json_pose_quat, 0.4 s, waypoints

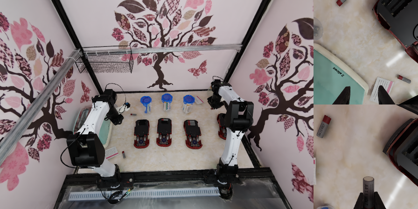R 448 -383 103, 14 -20 -97, -92 -40 -5, 13. L 310 304 181, 18 0 -98, -70 -70 -13, 39. Camera -150 49 860, 65 0 -76, -3 -100 -3
{"right": {"position": [0.448, -0.383, 0.103], "rotation": [0.045, 0.829, -0.546, 0.113], "gripper": 0.013}, "left": {"position": [0.310, 0.304, 0.181], "rotation": [0.033, -0.919, 0.385, -0.083], "gripper": 0.039}}

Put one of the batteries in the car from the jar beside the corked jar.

{"right": {"position": [0.412, -0.460, 0.107], "rotation": [0.098, 0.620, -0.773, 0.089], "gripper": 0.000}}
